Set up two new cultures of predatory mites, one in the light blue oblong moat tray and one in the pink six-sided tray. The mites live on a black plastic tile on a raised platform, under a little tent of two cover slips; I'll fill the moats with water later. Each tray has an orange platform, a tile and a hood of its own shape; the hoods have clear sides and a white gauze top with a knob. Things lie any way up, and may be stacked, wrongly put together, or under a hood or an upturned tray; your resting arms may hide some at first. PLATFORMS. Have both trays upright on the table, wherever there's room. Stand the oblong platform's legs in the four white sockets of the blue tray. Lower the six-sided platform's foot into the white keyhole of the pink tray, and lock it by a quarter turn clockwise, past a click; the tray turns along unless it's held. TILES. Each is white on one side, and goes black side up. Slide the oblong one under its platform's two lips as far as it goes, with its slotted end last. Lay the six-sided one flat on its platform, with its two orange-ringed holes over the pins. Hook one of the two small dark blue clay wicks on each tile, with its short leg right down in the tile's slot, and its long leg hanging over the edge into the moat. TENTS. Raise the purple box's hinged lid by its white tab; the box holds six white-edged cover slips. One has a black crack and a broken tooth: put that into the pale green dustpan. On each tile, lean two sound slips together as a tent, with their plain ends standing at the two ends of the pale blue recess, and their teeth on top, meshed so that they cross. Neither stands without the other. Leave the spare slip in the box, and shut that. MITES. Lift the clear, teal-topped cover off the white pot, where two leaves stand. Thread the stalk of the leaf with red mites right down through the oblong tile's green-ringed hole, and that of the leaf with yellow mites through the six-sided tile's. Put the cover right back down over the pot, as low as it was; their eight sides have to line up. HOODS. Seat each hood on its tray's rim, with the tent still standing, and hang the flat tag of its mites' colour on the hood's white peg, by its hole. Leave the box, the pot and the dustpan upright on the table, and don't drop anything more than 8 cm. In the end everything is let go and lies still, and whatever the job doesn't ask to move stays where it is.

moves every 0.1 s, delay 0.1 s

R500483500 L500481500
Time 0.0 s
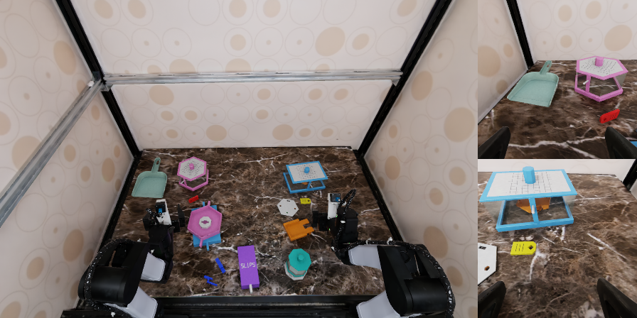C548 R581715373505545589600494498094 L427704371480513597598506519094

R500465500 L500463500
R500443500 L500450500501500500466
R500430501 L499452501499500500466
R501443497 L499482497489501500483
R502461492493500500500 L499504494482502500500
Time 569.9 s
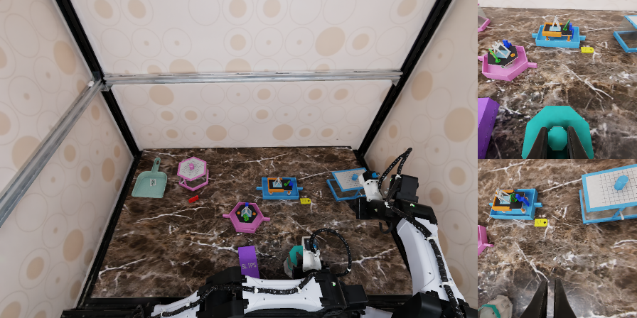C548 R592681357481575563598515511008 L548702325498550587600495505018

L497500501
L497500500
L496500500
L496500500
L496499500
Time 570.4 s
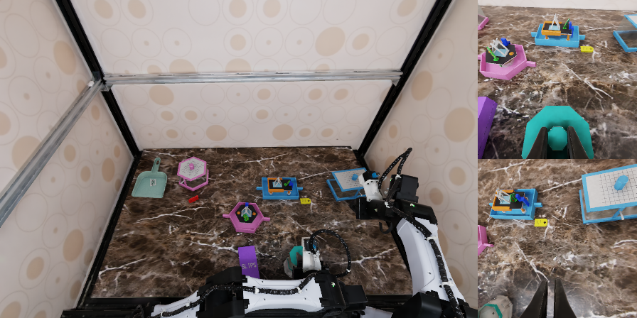C548 R592681357481575563598515511008 L548703325498550587600495505018

L498496500
L499495501
L500494501
L500494500
L500495500
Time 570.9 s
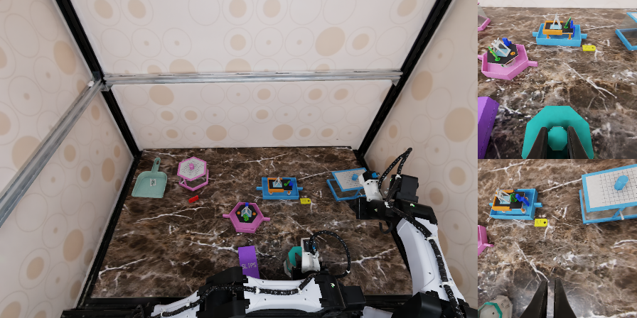C548 R592681357481575563598515511008 L547704325497550587600496505018

L500495500
L500498500500500500490
L500501500
L500504500
L500507500
L500508500
L500508500
L501509500
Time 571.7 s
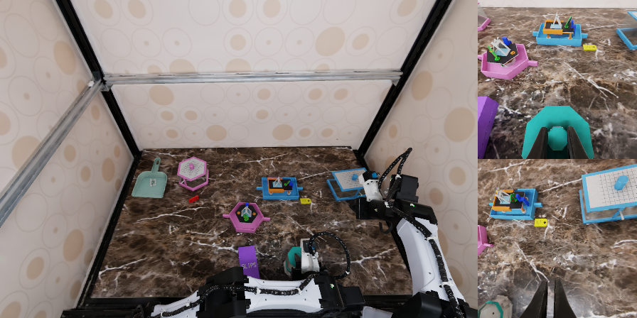C548 R592681357481575563598515511008 L547705325497549587600496505018

L500508500
L501506500
L501504500
L501502500
L500502500
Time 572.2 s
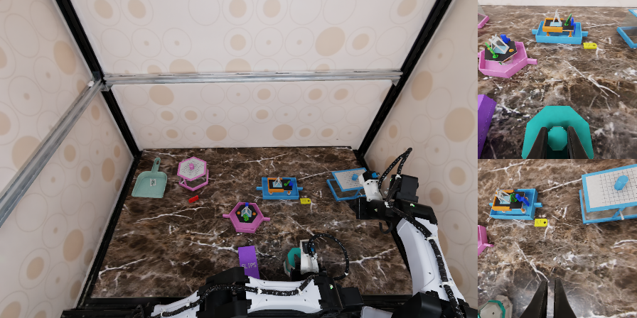C548 R592681357481575563598515511008 L547707325497549587600496505018

L500502500
L500502500
L500502500
L500502500
hold
L500502500
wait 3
L500502500500500501518
L499502500500500501518
L500502500500500501515
hold
L500502500
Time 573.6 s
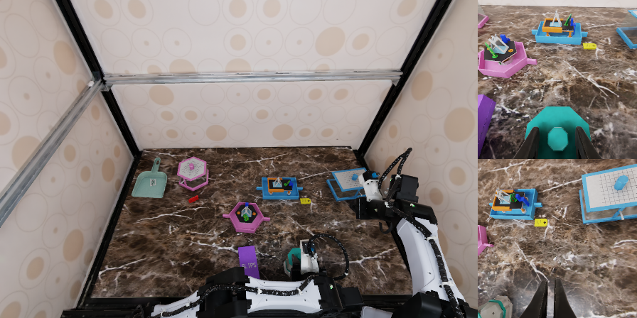C548 R592681357481575563598515511008 L547707325497549587600496505034

hold
hold
hold
hold
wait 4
L500502500
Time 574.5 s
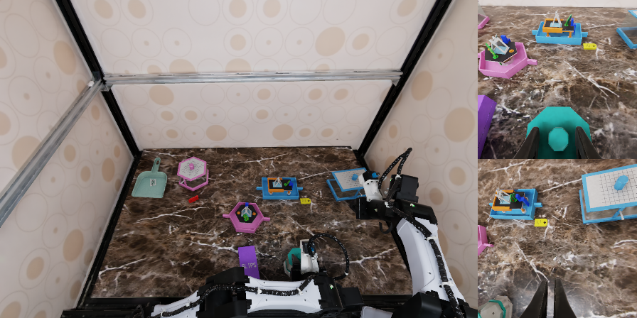C548 R592681357481575563598515511008 L547706325497549587600496505034

L500503500
L500503500
hold
hold
hold
hold
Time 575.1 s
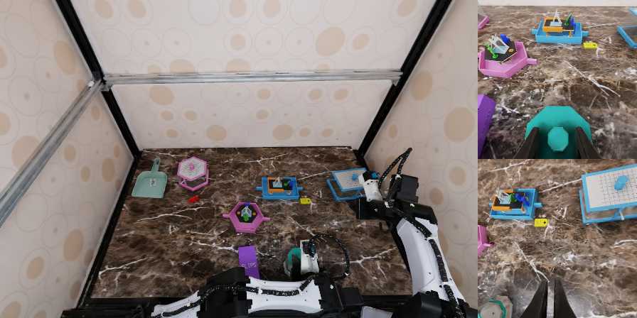C548 R592681357481575563598515511008 L547707325497549587600496505034

L501497498500500498500
L503494497
L503490494
L503487491
L500483484
L498480478500501502500
L497482480500502503512
L495484486500503503512
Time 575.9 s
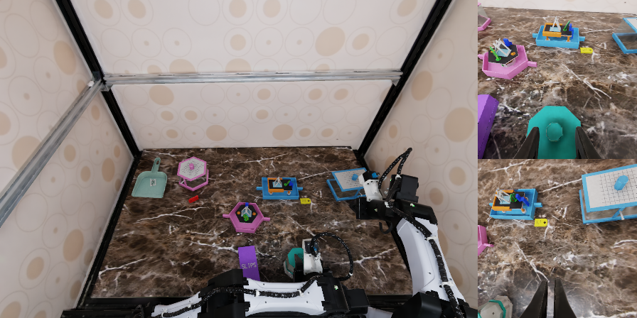C548 R592681357481575563598515511008 L548701323498549587600494506037

L493488502500505502507
L492486513501508501500
L492479527502514498500
L497468538503518493500
L505466531503516490500
